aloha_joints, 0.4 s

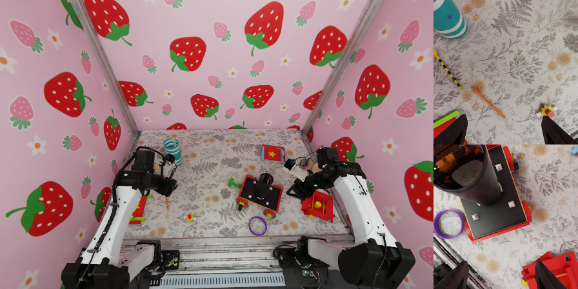R joints -7 67 66 -76 -21 -51, 222 -275 192, 27 33 -90, 71 -70 -5, 70. L joints -3 62 60 -59 13 24, 253 256 191, 45 -26 -86, -49 -87 0, 76. Camera -132 66 863, 67 -2 -74, -2 -100 1
[-0.050, 1.087, 1.051, -1.035, 0.231, 0.416, 0.79, -0.127, 1.173, 1.158, -1.323, -0.364, -0.891, 0.73]

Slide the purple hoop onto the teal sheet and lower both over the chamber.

[-0.050, 1.087, 1.051, -1.035, 0.231, 0.416, 0.79, -0.005, 1.124, 1.105, -1.256, -0.312, -1.167, 0.73]
